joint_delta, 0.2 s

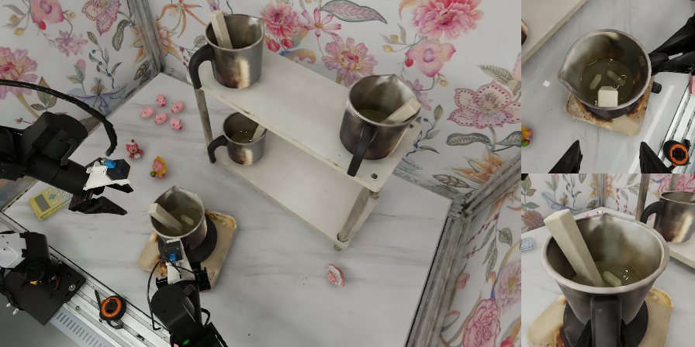R joints 68 64 20 27 24 8, 191 -17 158, 69 66 -28, 69 -73 -2, 18. L joints -32 62 69 -63 18 24, 198 125 248, 30 -54 -79, -87 -49 0, 50. Camera 51 -301 880, 47 28 -84, 51 -86 0

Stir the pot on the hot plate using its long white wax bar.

R499531467545491491482 L479548496504473502499
